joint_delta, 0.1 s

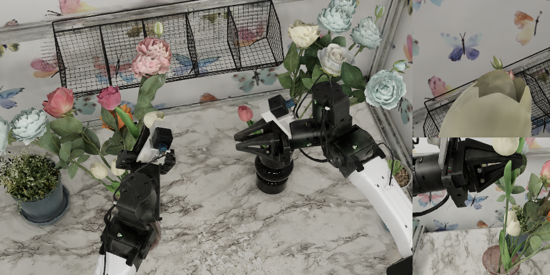R joints 21 86 101 -31 -62 -13, 293 -43 464, 12 99 -11, 99 -13 -1, 19. L joints -35 70 76 5 -24 26, 353 136 488, 97 -18 17, -11 -92 -38, 2. Camera -377 176 1460, 57 -12 -81, -21 -98 0

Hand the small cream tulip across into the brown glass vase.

R500500500501501500501 L501494486510505499498
